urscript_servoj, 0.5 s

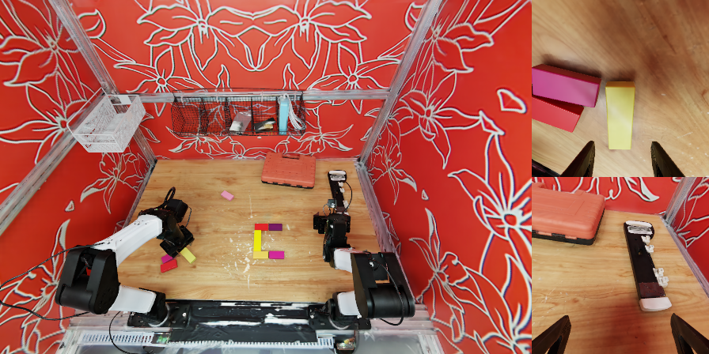R joints 3 81 17 37 12 -3, 353 -324 86, 88 -16 -44, -11 -98 15, 93. L joints -10 83 47 -54 0 -60, 218 265 55, 0 0 -100, 77 -63 0, 49. Camera -121 -82 899, 64 3 -77, 1 -100 -2
servoj([0.0490, 1.4195, 0.2897, 0.6464, 0.2092, -0.0608]) # right
rq_move(1) # right
servoj([-0.1829, 1.4439, 0.8257, -0.9478, -0.0078, -1.0486]) # left
rq_move(120) # left

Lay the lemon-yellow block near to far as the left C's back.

rq_move(0) # right
servoj([-0.1812, 1.5001, 0.7427, -0.8014, -0.0076, -1.0294]) # left
rq_move(116) # left
